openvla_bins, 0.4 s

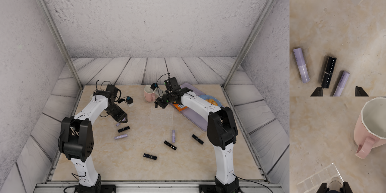R 77 32 964, -51 20 84, 60 -61 51, 19. L -124 131 898, 37 54 76, 63 45 -63, 38. Camera 887, 0 -66 -75

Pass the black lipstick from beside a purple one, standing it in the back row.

128 129 128 128 128 128 0 127 143 145 144 138 169 105
